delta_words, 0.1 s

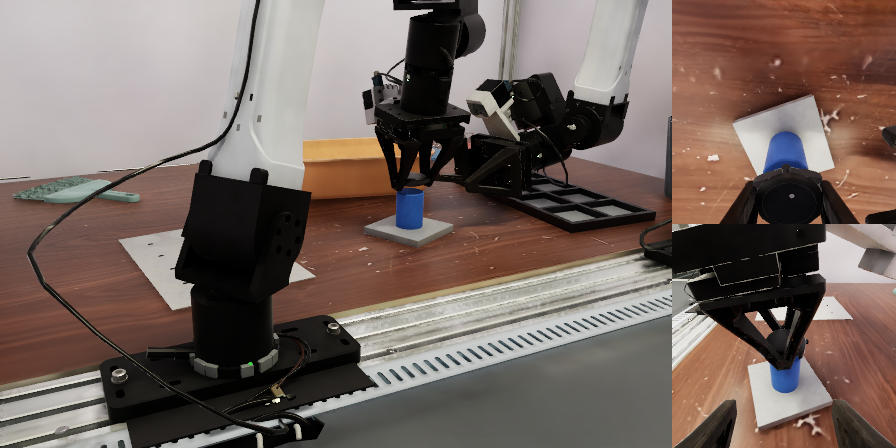R 158 202 799, -85 16 -49, -50 1 87, 66. L 98 190 761, -8 99 15, 86 0 50, 41. Camera 266, 0 32 95, 100 0 0

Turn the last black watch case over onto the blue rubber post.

R right 0 open 1 L left 1 down 13 near 1 tipnear 1 ccw 1 tipleft 1 close 6
